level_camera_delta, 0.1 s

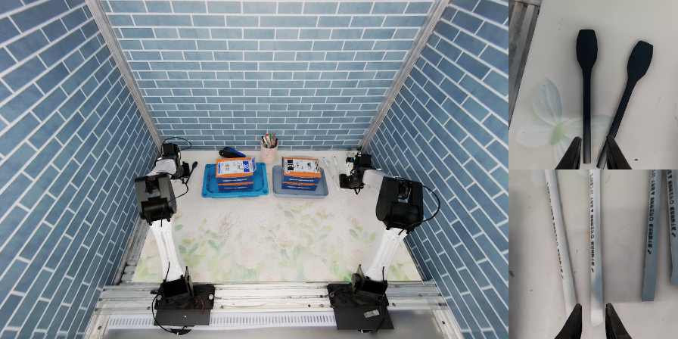R 457 840 619, 2 87 49, 100 0 -5, 22. L -364 832 669, -9 87 48, 98 -2 22, 22. Camera 876, 0 76 65, 100 -1 0

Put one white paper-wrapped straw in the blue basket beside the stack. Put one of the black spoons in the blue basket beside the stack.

R500500500500500500499 L495506495499500502499
